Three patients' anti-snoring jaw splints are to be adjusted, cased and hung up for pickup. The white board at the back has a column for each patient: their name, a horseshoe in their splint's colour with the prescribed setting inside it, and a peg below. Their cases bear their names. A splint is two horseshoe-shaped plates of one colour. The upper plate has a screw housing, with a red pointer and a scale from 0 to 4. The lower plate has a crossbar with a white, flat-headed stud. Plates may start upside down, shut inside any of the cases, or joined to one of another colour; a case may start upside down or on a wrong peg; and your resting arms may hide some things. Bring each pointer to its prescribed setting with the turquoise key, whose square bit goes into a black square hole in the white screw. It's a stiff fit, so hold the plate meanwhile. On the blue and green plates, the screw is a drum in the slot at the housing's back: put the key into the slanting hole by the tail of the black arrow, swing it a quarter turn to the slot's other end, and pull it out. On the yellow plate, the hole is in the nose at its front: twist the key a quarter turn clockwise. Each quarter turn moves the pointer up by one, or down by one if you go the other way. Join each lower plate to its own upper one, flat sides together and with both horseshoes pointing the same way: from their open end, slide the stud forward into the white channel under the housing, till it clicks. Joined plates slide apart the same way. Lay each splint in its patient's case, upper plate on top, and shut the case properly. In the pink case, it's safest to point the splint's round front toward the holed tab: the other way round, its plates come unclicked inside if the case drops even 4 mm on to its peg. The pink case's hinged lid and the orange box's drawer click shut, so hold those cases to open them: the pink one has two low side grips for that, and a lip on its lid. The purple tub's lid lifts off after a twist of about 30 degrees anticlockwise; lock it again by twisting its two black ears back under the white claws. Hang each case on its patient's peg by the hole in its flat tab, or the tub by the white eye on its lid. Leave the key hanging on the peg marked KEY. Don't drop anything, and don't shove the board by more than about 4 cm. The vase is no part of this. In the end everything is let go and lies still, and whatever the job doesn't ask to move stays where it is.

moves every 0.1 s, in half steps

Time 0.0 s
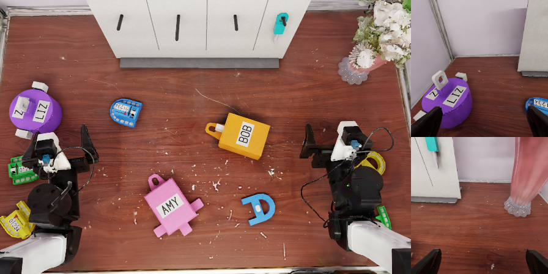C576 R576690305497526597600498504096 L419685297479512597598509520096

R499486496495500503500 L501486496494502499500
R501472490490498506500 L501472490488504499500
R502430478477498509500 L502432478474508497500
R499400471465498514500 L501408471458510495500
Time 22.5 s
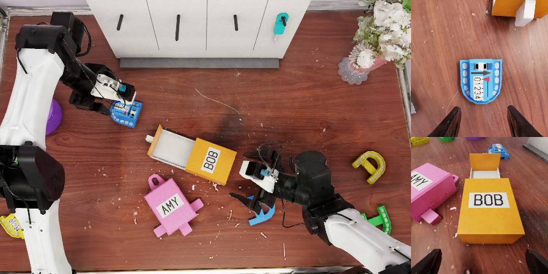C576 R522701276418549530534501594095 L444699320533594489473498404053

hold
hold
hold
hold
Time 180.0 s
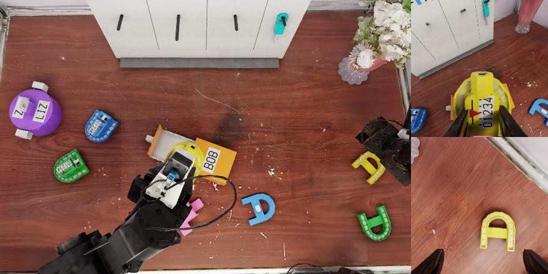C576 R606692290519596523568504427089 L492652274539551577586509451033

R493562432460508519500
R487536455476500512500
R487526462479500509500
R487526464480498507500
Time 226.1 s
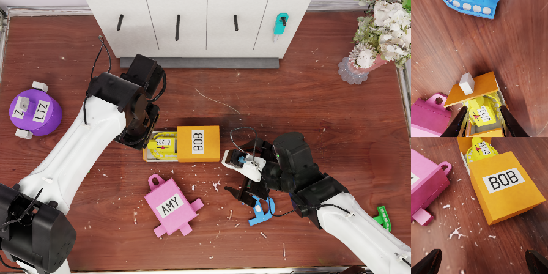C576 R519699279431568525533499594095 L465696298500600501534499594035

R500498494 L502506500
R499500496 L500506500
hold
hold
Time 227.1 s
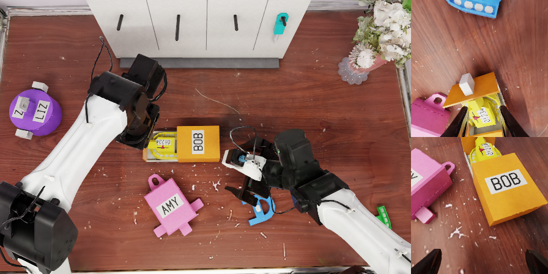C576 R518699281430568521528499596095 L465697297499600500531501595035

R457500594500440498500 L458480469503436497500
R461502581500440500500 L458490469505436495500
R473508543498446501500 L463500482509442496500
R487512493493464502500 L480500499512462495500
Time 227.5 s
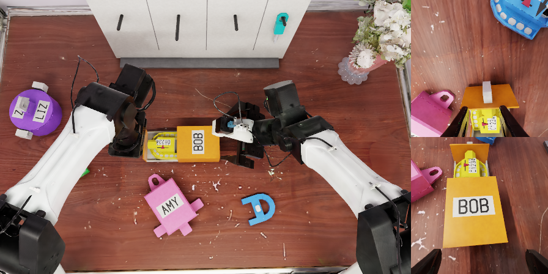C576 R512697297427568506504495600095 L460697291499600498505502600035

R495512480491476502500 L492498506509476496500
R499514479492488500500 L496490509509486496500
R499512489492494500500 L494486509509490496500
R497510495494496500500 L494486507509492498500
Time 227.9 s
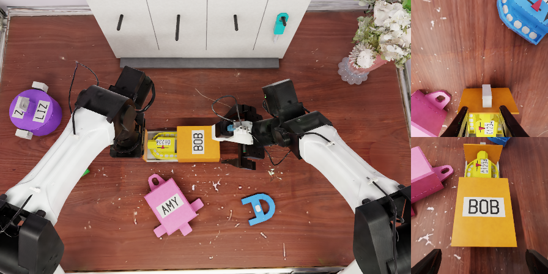C576 R512698295426568500497496600095 L460698292500600499500501600035

R497510497494498500500 L493486504507494498500
R498508500 L493488502507496498500
R498504501 L494492500
L496498499
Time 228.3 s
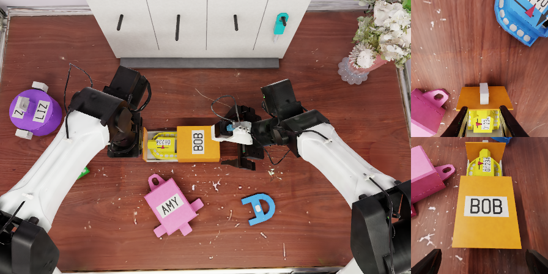C576 R512699295426567498496499600095 L459696292501600502497498600035

hold
hold
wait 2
R498504500 L500504500
R496504501 L500506502
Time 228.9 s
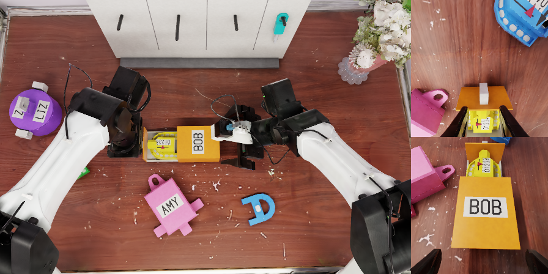C576 R512699295426567498496499600095 L459697292501600503497497600035

R492510500 L500512502498500501500
R485514500 L499518504
R479518503 L499530504
R472522503 L499540504496500501500
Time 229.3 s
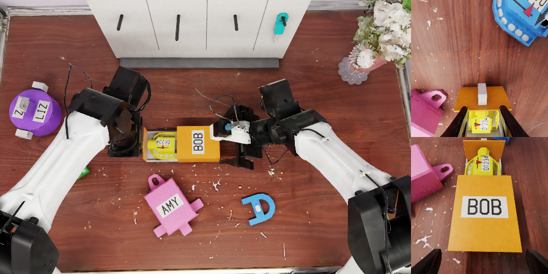C576 R511700295426567498496500600095 L460697293501600504497496600035

R477518502 L498538501494500500500
R479518503 L499538504494500500500
R483516504 L500538502
R481516503 L502540500494500500500
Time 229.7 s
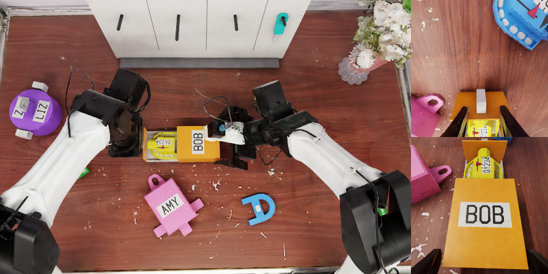C576 R507703295425567497496500600095 L459700293502600503496497600035

R485516502 L502536500494502500500
R487516501 L502534500
R487516503 L502534500
R487516501503502495500 L500532498
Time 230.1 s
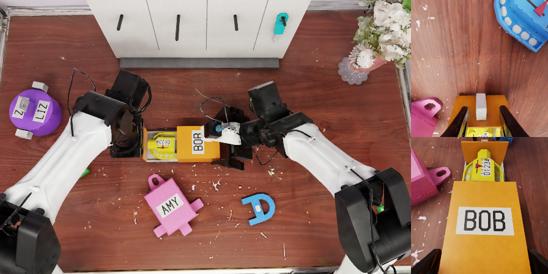C576 R505704295425566497495500600095 L459703294502600503496497600035

R489516501503502495500 L500532498493502502500
R491516502503504495500 L500530498493502502500
R495512505503504497500 L500528498494502500500
R495512505503504497500 L499526498
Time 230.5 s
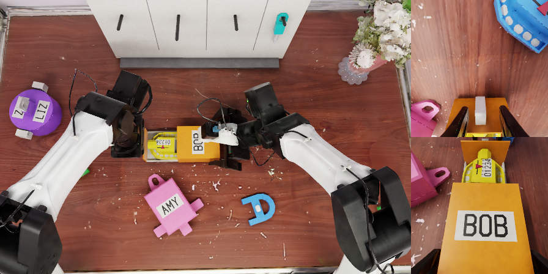C576 R504705295425566497496500600095 L459704294502600503496497600035

R498512501 L499524496
R498512501 L499522496495502503500
R498510501 L501520496495502503500
R500510500 L501520496495502503500
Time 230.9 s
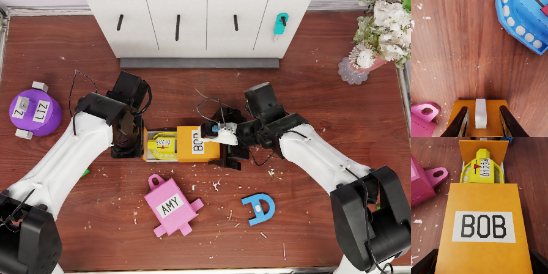C576 R504705295425566498496499600095 L459705294502600503496498600035

R500510498501502496460 L501518496496502501464
R502510499501502496460 L500512498496502501464
R503508497500500498460 L502504499498502501485
R503508497500500498460 L502504499498502500489
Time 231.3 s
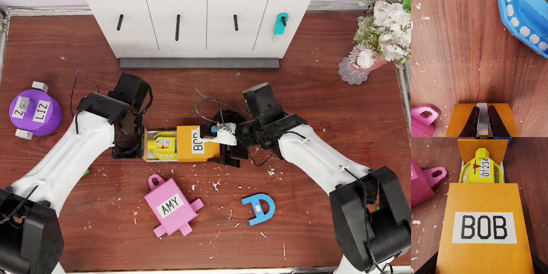C576 R504705296426567498497499600082 L459706293501600501496499600011

R503508497501500496460 L500504500498502500489
R503508497 L500504500498500500489
R502508499
R502508499
R502508499
R502508499
R502508499
R502508499
R503508497
R502508499
R499506498
R495506497 L504504499
R484506496 L508504500
R474506497 L513504499
R464506497 L516502500
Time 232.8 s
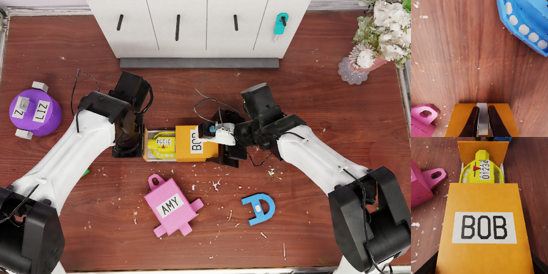C576 R502705295426567499497499600082 L460706294502600501497499600011

R457506497 L521502499
R453506496 L523502498
R453506496 L523502498
R458506495 L521502497
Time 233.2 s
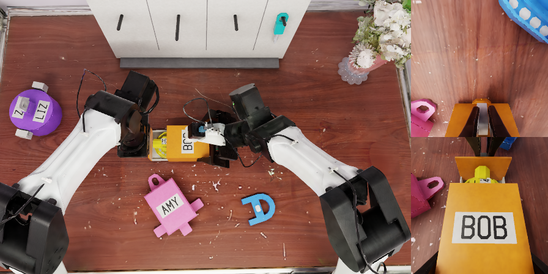C576 R497705295426567499498498600082 L462706294502600501497499600011

R460506496 L519502497
R464506495 L521502497
R467504494500496500490 L524502496500498500490
R465496491503494505490 L537500499502500492490
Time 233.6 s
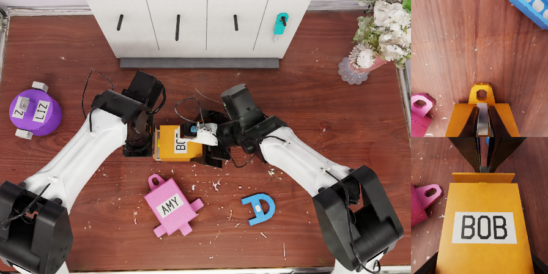C576 R493705295426567500498498600082 L465706294502600501497499600012

R459488490504490509490 L547496502503502486490
R453480488505488514490 L558494507505504481490
R446472486508484517490 L570490510507504473490
R448470487508484518490 L569490511507506473490
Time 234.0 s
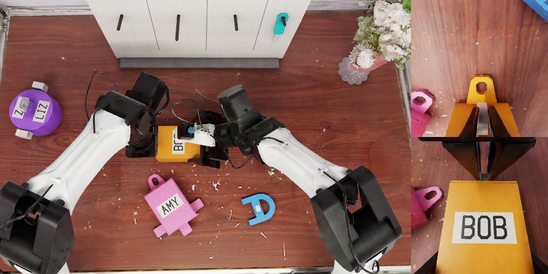C576 R492705295426567500498498600082 L467706294502600501497499600012

R445466488510482519490 L572490510505506470490
R453472488508484517490 L560492507504504476490
R459478492507486514490 L550494507503504480490
R467484492504490509490 L536496503502502486490
R473490493502490507490 L528498503501500490490
R477494494502492507490 L520500501500500492490
R481496495501494504490 L514500502500500494490
R484500496501494502490 L510502502501498496490
R484500496501494502490 L508502502
R488504497500496500490 L502502500500498500490
R492508498 L496504499500498502490
R496510499499498498490 L492504498499496504490
R496510499 L492504498
R494510499 L492504498
R494510499 L495504497
R494510499 L495504497
R494510499 L495504497
R494510499 L495504497
R494510499 L495504497
R494510499 L495504497
R494510499499498498515 L495504497498498501525
R494510499499498498515 L495504497498498501525
R494510499499498498513 L495504497500498502520
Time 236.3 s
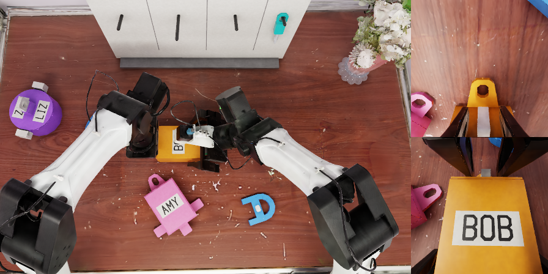C576 R491707294427568499498499600095 L467708294502600500498500600035

R497494503 L497494497
R499480510 L498490500
R499480510 L499488504
R501484504 L499486506
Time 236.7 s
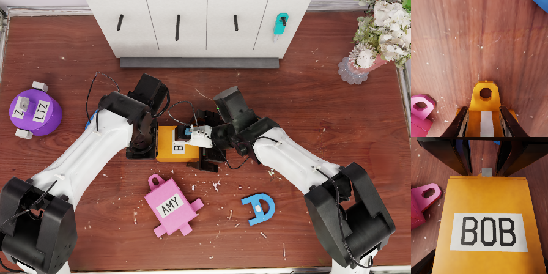C576 R491708294428569498497500600095 L467709293501600499498501600035

R502486500 L499488506
R510480501 L499476504
R518470501 L499464504
R537448501502498500500 L494440499504504499500
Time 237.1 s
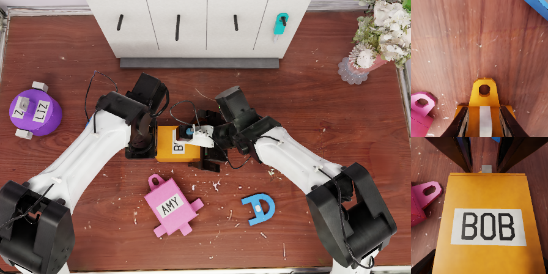C576 R492707295428570498497500600095 L466706293501600500497500600035

R549428500 L489420495502508499500
R538412497502498486500 L466404479512532493500
R518406492499498473500 L441400462519554488500
R487438486497498464500 L416408441528576487500
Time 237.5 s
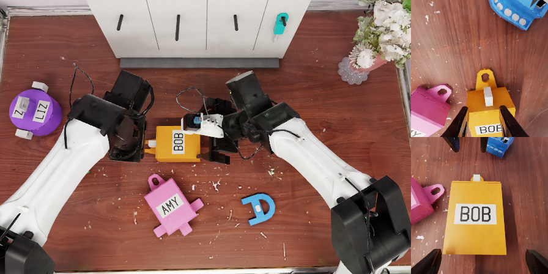C576 R497696298431572500498498600095 L462694291504600507507493600035

R470480472494498457500 L411422436532592488500
R480522466490500465500 L438448453529584491500
R494552476488504472500 L465466475525572492500
R512558486487508480500 L495486495514552495500
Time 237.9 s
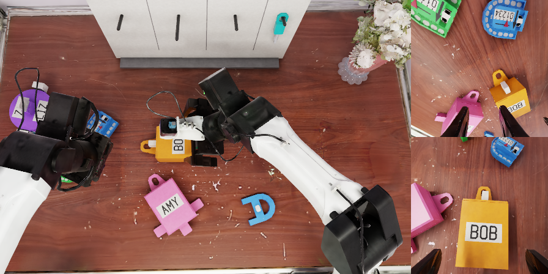C576 R489689294440580499493496600095 L447682281512598518538478590035

R515546498489508485500 L508500502507534496500
R511532499492506490500 L511502507503520495500
R509526498494506492500 L508502508503512495500
R506524500495504495500 L508502508503508495500
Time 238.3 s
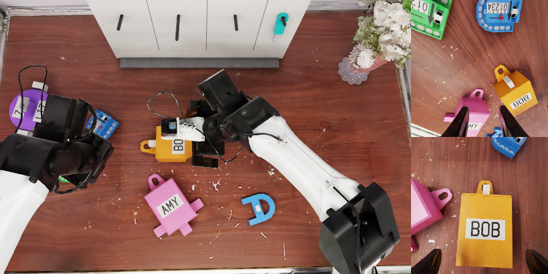C576 R491692294443582498494498600095 L447682280515597518550477584035

R506524500495504495500 L506502508503506497500
R504522499495504495500 L506502508
R504518499497502497500 L504500507
R503510497 L503502505
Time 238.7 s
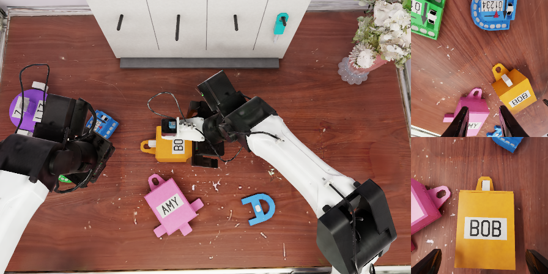C576 R491694294444583498496500600095 L448682281517597519551475582035

R503504497
hold
hold
R498496501
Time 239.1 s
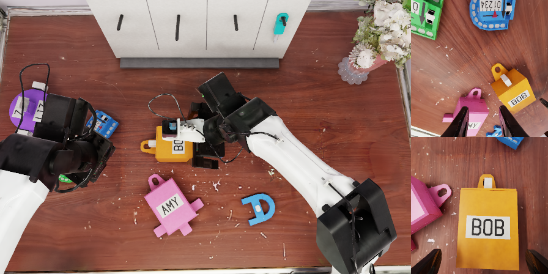C576 R491695293445584497496501600095 L448682281517597520551474582035

R498496501
R498496501
R500496502
R500496500
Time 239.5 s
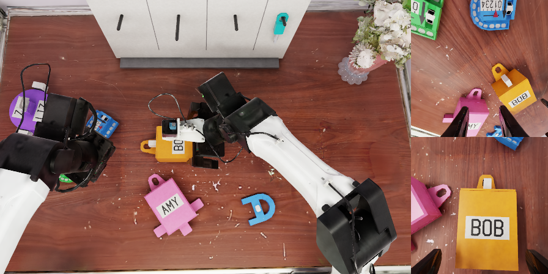C576 R491695294445583498496500600095 L448682281517597519551475582035

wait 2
R500496502
R500496502
R500496502
R498496500
R498496500
R498496500
R496498501
R494500500
R489508501
R485516502501502502500
R478528505
R475540502
